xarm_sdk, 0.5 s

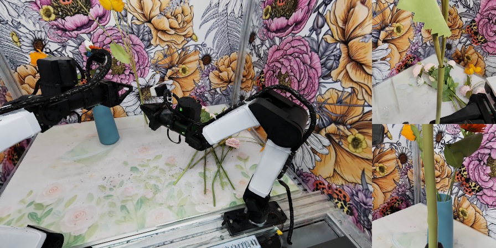R 336 4 289, 70 70 15, 71 -71 0, 4. L 308 56 380, 63 -76 -17, -75 -65 9, 44. Camera -284 7 633, 80 -20 -57, -25 -97 0
right.set_servo_cartesian([335.7, 4.5, 288.7, 0.4, -81.6, -135.4])
right.set_gripper_position(41)
left.set_servo_cartesian([308.4, 56.2, 380.2, 153.5, -78.9, -23.2])
left.set_gripper_position(401)

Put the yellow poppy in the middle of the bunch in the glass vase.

right.set_servo_cartesian([335.7, 4.5, 288.5, 0.4, -81.7, -135.4])
right.set_gripper_position(0)
left.set_servo_cartesian([330.6, 27.9, 391.3, 142.7, -81.2, -12.3])
left.set_gripper_position(408)
